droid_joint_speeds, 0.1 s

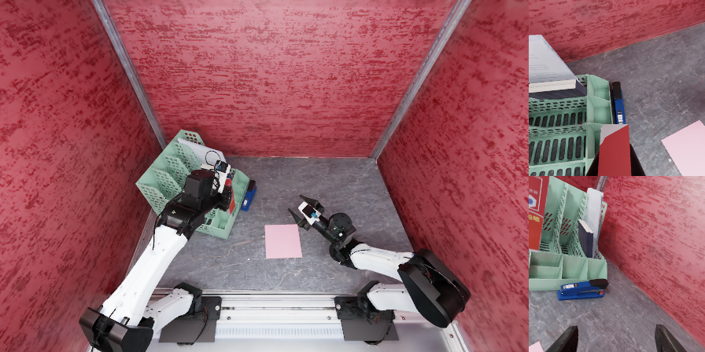R joints 33 76 21 55 -10 -25, 311 -72 204, 73 68 -1, 62 -66 44, 61. L joints -19 62 65 -36 2 2, 321 184 294, 78 -31 -54, -38 -93 -2, 10. Camera -120 64 894, 64 -1 -77, 0 -100 1

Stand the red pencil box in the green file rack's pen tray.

[0.00, 0.01, 0.01, 0.00, -0.01, 0.02, 0.32, 0.30, -0.19, -0.14, -0.05, 0.02, 0.03, 1.00]
